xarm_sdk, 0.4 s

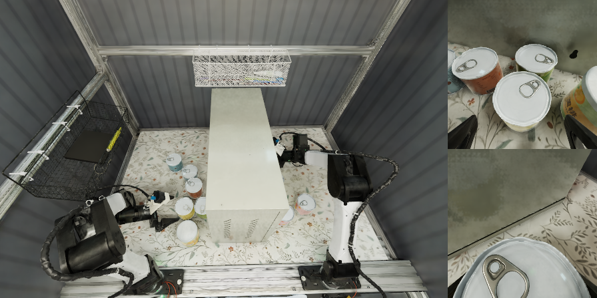R 519 -176 25, 42 73 -55, 86 -51 -1, 91. L 235 260 72, 30 -84 -45, -94 -33 0, 91. Camera -51 60 794, 63 -1 -77, -2 -100 -1
right.set_servo_cartesian([519.4, -176.1, 24.9, -178.6, -56.8, 58.3])
right.set_gripper_position(850)
left.set_servo_cartesian([235.1, 260.5, 72.1, -179.9, -63.5, -70.8])
left.set_gripper_position(850)

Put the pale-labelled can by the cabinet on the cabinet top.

right.set_servo_cartesian([519.0, -176.2, 24.6, -178.2, -56.7, 58.1])
right.set_gripper_position(481)
left.set_servo_cartesian([235.0, 260.4, 72.3, -180.0, -63.5, -70.7])
